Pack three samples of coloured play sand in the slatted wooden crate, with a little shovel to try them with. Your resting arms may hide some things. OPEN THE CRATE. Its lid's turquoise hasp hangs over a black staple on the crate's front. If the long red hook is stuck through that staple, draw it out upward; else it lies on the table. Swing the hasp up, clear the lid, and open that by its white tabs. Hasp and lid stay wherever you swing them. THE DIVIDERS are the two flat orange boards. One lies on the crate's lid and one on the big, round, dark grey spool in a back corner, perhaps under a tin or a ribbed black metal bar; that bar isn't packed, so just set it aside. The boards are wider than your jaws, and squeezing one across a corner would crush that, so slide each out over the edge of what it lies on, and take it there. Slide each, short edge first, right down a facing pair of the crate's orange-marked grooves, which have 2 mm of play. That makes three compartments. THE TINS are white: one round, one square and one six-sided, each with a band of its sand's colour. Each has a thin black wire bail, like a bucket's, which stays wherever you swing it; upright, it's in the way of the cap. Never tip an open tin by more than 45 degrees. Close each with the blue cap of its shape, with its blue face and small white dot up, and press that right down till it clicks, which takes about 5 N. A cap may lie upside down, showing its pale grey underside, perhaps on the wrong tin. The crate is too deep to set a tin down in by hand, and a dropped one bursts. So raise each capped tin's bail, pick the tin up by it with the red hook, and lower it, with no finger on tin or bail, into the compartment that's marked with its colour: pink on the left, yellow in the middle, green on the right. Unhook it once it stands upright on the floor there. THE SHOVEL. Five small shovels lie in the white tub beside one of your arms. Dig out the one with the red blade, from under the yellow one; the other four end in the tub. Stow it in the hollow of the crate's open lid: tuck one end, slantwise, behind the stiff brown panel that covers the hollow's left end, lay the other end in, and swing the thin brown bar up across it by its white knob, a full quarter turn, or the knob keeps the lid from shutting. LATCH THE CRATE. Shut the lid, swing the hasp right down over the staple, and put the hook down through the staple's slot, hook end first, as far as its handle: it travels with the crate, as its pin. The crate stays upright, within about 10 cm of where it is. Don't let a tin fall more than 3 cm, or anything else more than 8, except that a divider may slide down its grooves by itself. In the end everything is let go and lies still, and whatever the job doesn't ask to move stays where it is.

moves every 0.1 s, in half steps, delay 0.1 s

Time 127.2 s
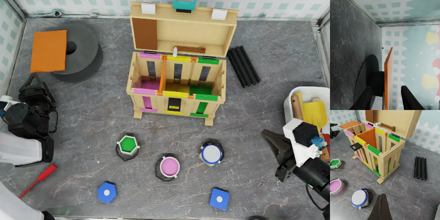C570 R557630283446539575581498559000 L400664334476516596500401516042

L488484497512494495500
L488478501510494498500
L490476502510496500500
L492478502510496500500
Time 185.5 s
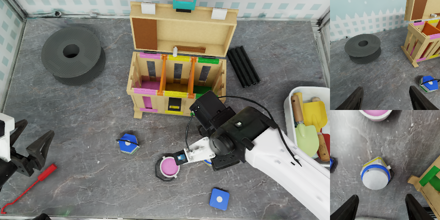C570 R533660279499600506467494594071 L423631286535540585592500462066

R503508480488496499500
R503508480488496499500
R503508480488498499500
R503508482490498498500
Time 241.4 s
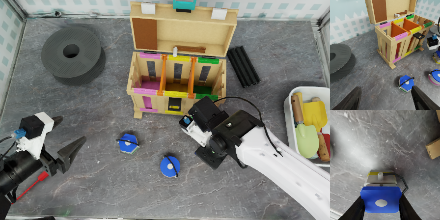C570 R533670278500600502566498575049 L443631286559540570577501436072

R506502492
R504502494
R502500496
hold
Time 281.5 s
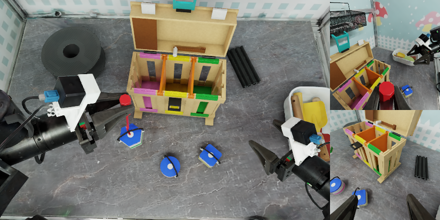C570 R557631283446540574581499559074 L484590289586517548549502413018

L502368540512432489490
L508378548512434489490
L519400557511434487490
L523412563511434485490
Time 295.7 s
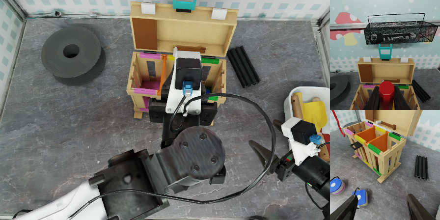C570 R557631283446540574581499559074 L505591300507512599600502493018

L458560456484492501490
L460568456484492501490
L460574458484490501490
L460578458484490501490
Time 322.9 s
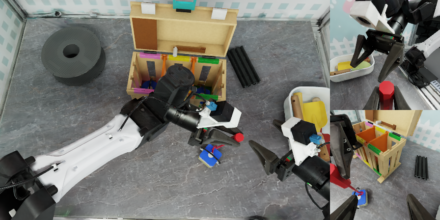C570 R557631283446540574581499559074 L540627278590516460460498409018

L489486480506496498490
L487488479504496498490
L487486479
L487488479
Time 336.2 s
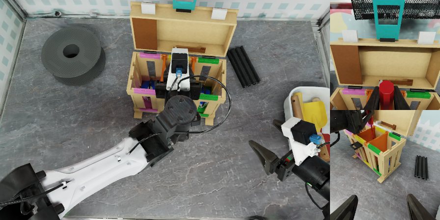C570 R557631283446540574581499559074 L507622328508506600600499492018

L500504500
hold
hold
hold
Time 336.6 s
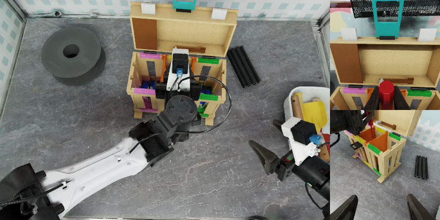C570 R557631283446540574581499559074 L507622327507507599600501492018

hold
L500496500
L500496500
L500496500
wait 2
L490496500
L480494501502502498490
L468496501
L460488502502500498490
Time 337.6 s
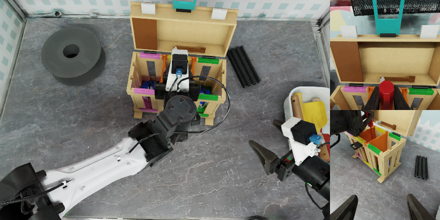C570 R557631283446540574581499559074 L505625328507508599600501492018

L468478499
L482478497
L490466494500502500490
L490452494498502504490
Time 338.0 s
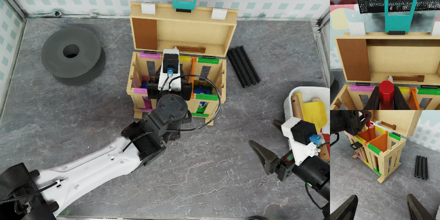C570 R557631283446540574581499559074 L502625328506508599600502494018

L492424492
L496394494500502502490
L500360494
L502344492502502500490
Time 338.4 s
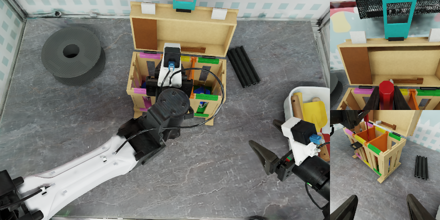C570 R557631283446540574581499559074 L502615328506510599600504493018

L502336490504502496490
L503336488506504494490
L497390488
L493440486
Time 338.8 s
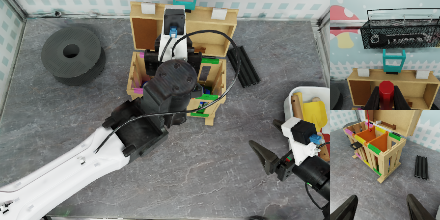C570 R557631283446540574581499559074 L503591329507505600600498493018

L493480486
L497490488
L498482490
L498478490
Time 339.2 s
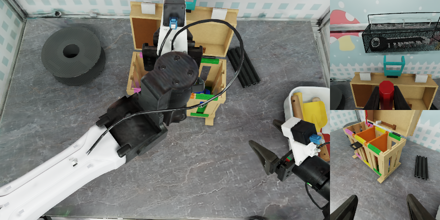C570 R557631283446540574581499559074 L503591329507508599600501493018

L498476490
L498476490
L498478492
L500486494
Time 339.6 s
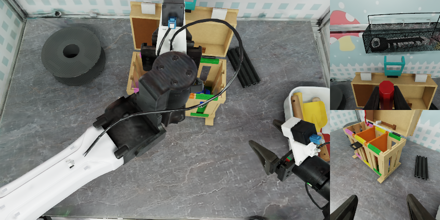C570 R557631283446540574581499559074 L502589328507507599600500492018

L502494500
hold
hold
R510512504498492492495 L475498489500504502490
R522522505497484482495 L449496478498508502490
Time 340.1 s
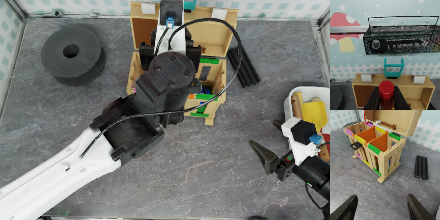C570 R557631283446541574580498559072 L502588328509507599600500491018

R526526505495478478500 L431496471496510502490
R526520505497474472494 L418494468496508502490
R526514505499470470494 L417502472494508504490
R528512507499470468500 L425520473490508508490
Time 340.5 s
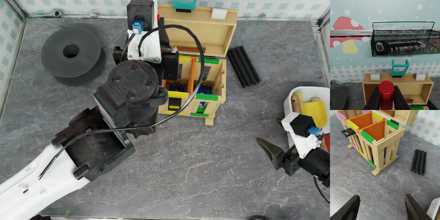C570 R564637286447552567575492565065 L490582321514505599599497486018

R530514507497470468494 L429530473488510511490
R532516507496468466494 L429536473488510511490
R532518505495472468500 L433538473490510510490
R536522504494472466493 L433542473490510508490
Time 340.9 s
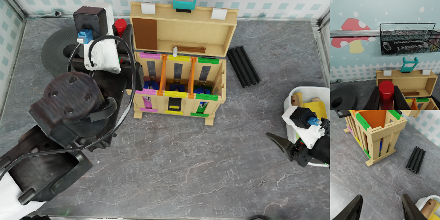C570 R570638290448561560565482574059 L477581315518507598598498482018

R538524504492472464493 L433548473490512508490
R536522504492476466500 L441552477490510508490
R538522506490476466494 L443560477490510508490
R540524504490476466494 L445566476492512506490
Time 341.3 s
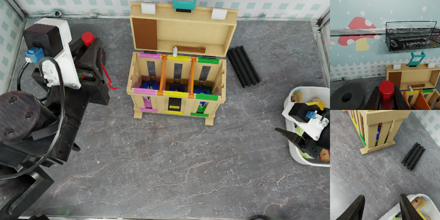C570 R576641293452570553551474582051 L465583310521507597598498479018

R540524506491478468500 L447572480490510506490
R540526504489478470494 L447576480490510506490
R538524502489478470494 L453576478492512506490
R540524504489478470500 L451584478490512506490
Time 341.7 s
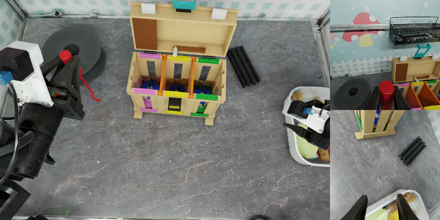C570 R582644297459578547538468587042 L454590305524508597597499476018

R540524504489478470494 L451582478490512506490
R540524502487478471494 L451580478492512504490
R540524502487478471500 L451582478492514504490
R540524502487478471500 L451582478490512504490
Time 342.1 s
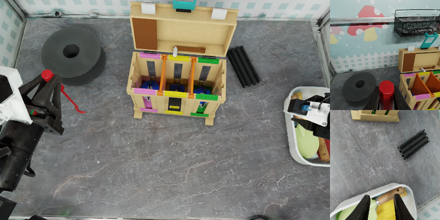C570 R588646301467585542523464590037 L442599301525510596597500475018

R540526500487478471500 L451578480490512504490
R538526500487480473500 L457574482490512504490
R528522495487484479500 L471566487490512502490
R530522499487482477500 L496550492492512500490
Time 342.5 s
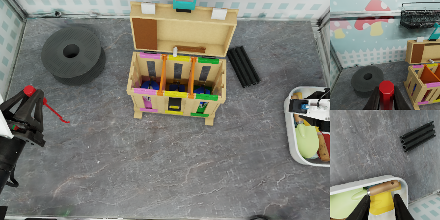C570 R594649304476589537510464593037 L431606297524510597597501476018

R532522503487482475500 L510536500492512500490
R532524505487482475500 L510532502492508500490
R524520499487486481500 L504528504492504500490
R514522495489488488500 L500528504492502500490
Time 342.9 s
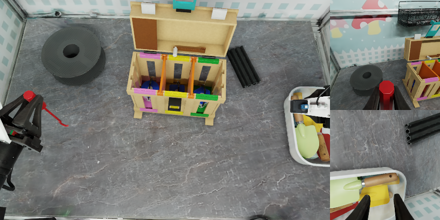C570 R600651306484593534500466594037 L432607296528510595596501472018

R504524496492492492500 L498528506492500500490
R500526496492494496500 L498528506494500498490
R498530494492496498500 L498522506
R494534492490496498500 L498512504
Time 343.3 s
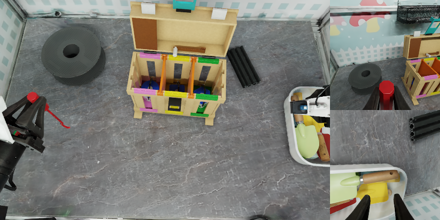C570 R601652307486593533497466594037 L433611296529514595596500471018

R491538488488496501500 L498496502
R491536488488496501500 L498492500
R491532486488496501500 L498492500
R491526484490496500500 L498492500
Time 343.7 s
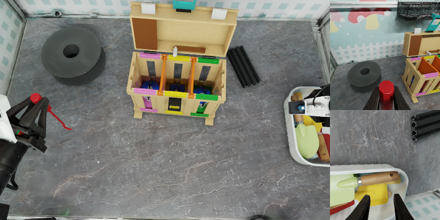C570 R601655307487594533496466594037 L433611297529514595596500470018

R489522484490496502500 L498492500
R489522484490496502500 L498494500
R491520484490496502500 L500496500
R491520484490496502500
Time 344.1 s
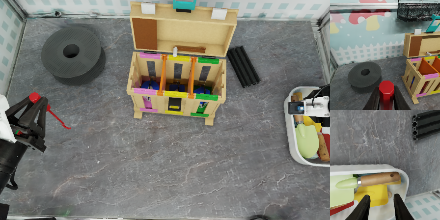C570 R601655307487594533495466594037 L433611297529513595596500471018

R491518486490498502500
R491512488492498502500
R496506490
R498502490
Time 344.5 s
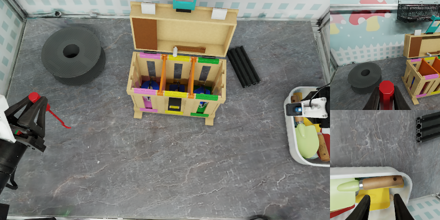C570 R600657307486594530494469595037 L433610297529513595596500471018

R500502494
R500502496
hold
hold
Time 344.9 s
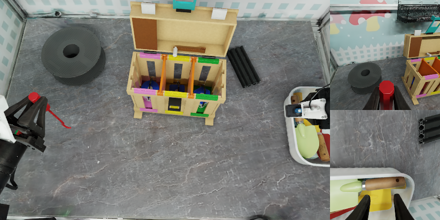C570 R600657306485595529494470595037 L433610297529513595596500471018

hold
R508498494500518504500
R515498487500534508500
R519494483501548512500
R525484485505556514500
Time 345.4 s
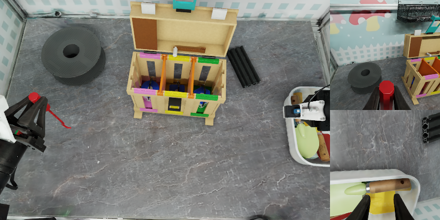C570 R600660303484595526504475597037 L433610297529513595596500471018

R528472491509560512500
R526470493511560512500
R524472493511558512500
R524474491511558514500
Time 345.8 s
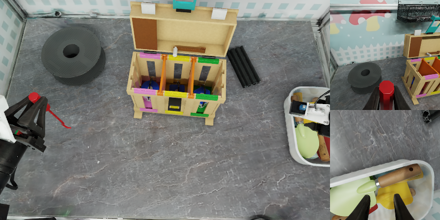C570 R604660298487595529535477591037 L433610297529513595596500471018

R524474491511558514500
R524472493511558514500
R522472493511558514500
R522472493511558514500
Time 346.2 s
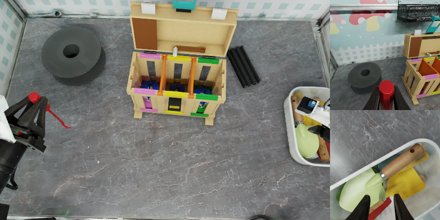C570 R607659294489595530559481578037 L433610297529513595596500471018

R522474493511558514500
R522474493511558512500
R524474493511558512500
R526474491511558512500
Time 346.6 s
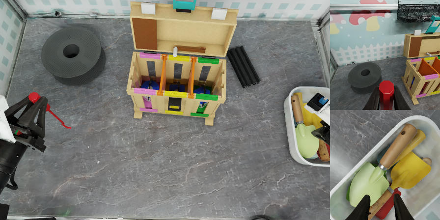C570 R609658291492594532579487560037 L433610297529513595596500471018

R528474491511558512500
R528476491510558510500
R526476491510556510500
R528476491510558510500
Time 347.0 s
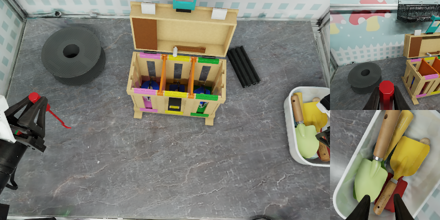C570 R611658287494594533591492540037 L433610297529513595596500471018

R530476491510558510500
R530476491510558508500
R532476493510556506500
R532476495512554505500
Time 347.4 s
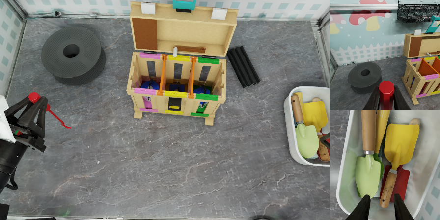C570 R614658284497594533599498515037 L433610297529513595596500471018

R528484501512540501500
R520492507510526500500
R517496511510516496500
R517498515510510494500
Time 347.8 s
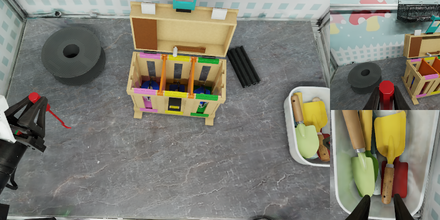C570 R615659282499594533600502500037 L433610297529513595596500471018

R515500515510508494500
R515502517510508494500
R515498517510506494500
R517494517510506494500
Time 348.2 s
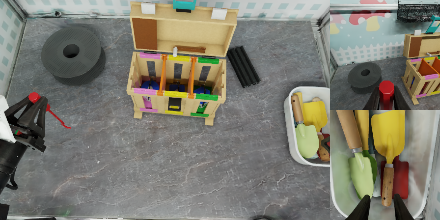C570 R615661282499594533600501498037 L433610297529513595596500471018

R517490517510504494500
R515490515510504496500
R513490515510504496500
R511490516510502496500
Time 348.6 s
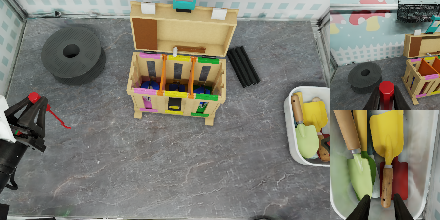C570 R616661283501594535600500497037 L433610297529513595596500471018

R511490514508502496500
R506492510506502498500
R504492506
R502494504
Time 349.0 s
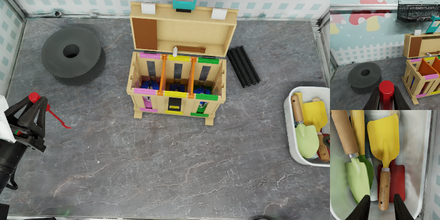C570 R617660284502593537600499496037 L433610297529513595596500471018

R500494502
R500494500
R500496500
R500496500
R500496500
R500496500
R500496500
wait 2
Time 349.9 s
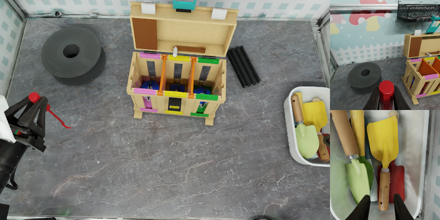C570 R617660284502593537600499496037 L433610297529513595596500471018

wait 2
R506514510502502498500
R515528521504504496500
R515544523504504496500
R511560520
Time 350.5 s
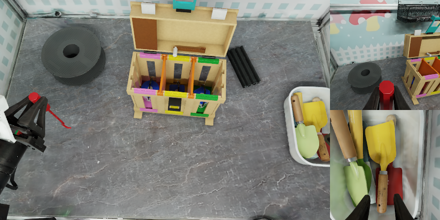C570 R619661286504592540600498495037 L433610297529513595596500471018

R505552512
R504546510
R502540510498500500500
R500544508
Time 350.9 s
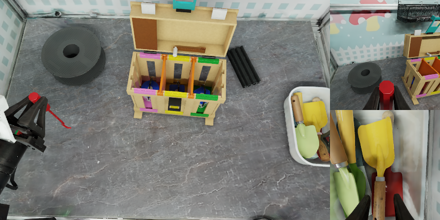C570 R620666287505591541600498494037 L433610297529513595596500471018

R496540504
R494536502
R494534502
R492536502494500502500
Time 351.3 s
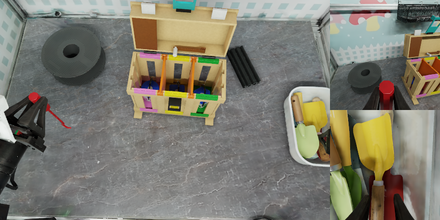C570 R620669288505591540600498493037 L433610297529513595596500471018

R490540500494500502500
R490540500492500502500
R492536498494500502500
R494530498494500502500
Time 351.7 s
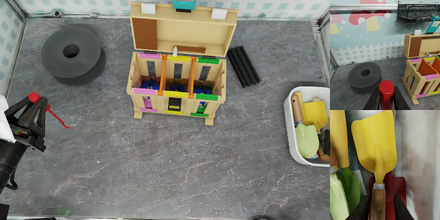C570 R619672288504592540600499494037 L433610297529513595596500471018

R494524498
R494522498
R494522496494500502500
R494522496494500502500
